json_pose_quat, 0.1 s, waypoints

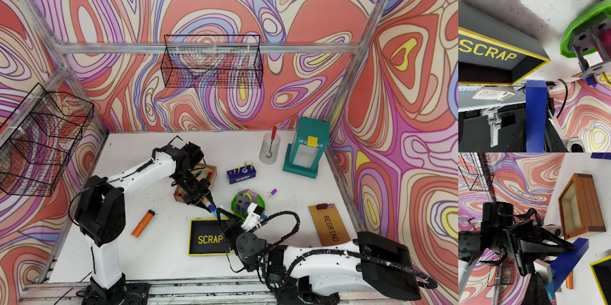R 196 -30 197, 86 50 -12, -8 -11 -99, 1. L 239 3 142, -40 -58 -71, 65 -73 22, 16. Camera -124 -49 874, 64 -2 -77, -3 -100 0
{"right": {"position": [0.196, -0.030, 0.197], "rotation": [0.564, -0.661, 0.353, -0.347], "gripper": 0.001}, "left": {"position": [0.239, 0.003, 0.142], "rotation": [0.228, 0.878, 0.292, -0.304], "gripper": 0.016}}

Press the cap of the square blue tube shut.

{"right": {"position": [0.197, -0.030, 0.192], "rotation": [0.557, -0.669, 0.350, -0.347]}, "left": {"position": [0.235, 0.001, 0.145], "rotation": [0.231, 0.875, 0.287, -0.314], "gripper": 0.000}}
